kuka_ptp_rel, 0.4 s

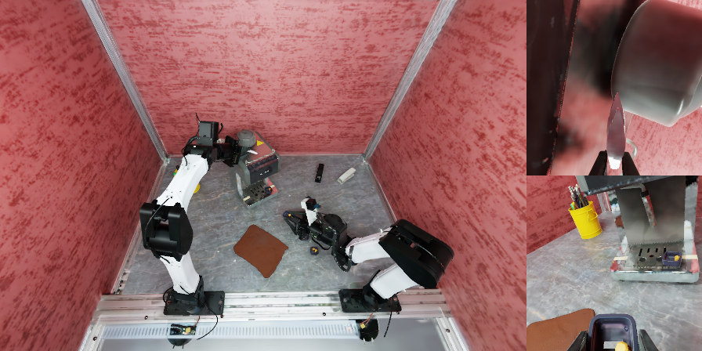R joints 39 89 16 62 -11 13, 272 -39 131, 62 75 -20, 72 -66 -22, 30. L joints -8 102 97 -32 37 -77, 469 129 297, 53 -69 -49, 44 -26 86, 8. Camera -139 79 870, 64 -2 -77, -2 -100 1

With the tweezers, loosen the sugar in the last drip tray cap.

R: GRIP(19.1)
L: PTP_REL {A1 -0.02, A2 0.06, A3 -0.01, A4 -0.10, A5 -0.01, A6 0.12}
L: GRIP(19.6)
